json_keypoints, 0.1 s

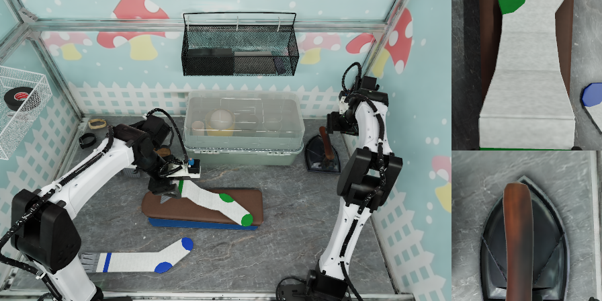R 492 -479 164, 38 -6 -92, -15 -99 0, 66. L 293 72 170, -6 -42 -90, -100 9 2, 55. Camera -114 -30 871, 61 -6 -79, -7 -100 2
{"right": {"points": [446.3, -472.3, 274.2, 498.6, -436.3, 163.6, 485.7, -521.7, 163.5]}, "left": {"points": [300.3, 122.5, 278.0, 256.1, 75.1, 170.3, 330.8, 68.0, 168.9]}}

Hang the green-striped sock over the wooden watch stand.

{"right": {"points": [446.2, -472.5, 274.1, 498.6, -436.4, 163.5, 485.5, -521.8, 163.2]}, "left": {"points": [300.5, 122.1, 278.2, 277.4, 72.4, 170.1, 311.3, 69.2, 169.7]}}
